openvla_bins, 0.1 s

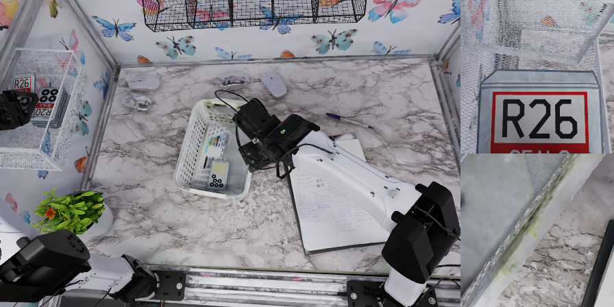R 84 -7 763, -4 5 100, 89 -45 5, 75. L -436 -111 620, 11 -47 88, 98 -8 -16, 57. Camera 854, -11 -41 -90

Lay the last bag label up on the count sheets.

109 138 127 130 132 138 204 128 128 128 129 128 128 124
